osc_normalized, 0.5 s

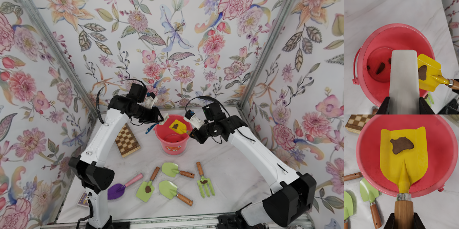R 343 -116 235, 40 48 -78, 74 -67 -4, 21. L 415 48 279, 31 -54 -78, -31 -84 45, 33. Camera -58 -13 822, 68 -1 -73, -5 -100 -3

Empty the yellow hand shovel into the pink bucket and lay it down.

[0.000, 0.000, 0.000, 0.000, 0.000, 0.000, 1.00, -0.200, -0.333, -0.010, 0.004, 0.011, -0.281, 1.00]
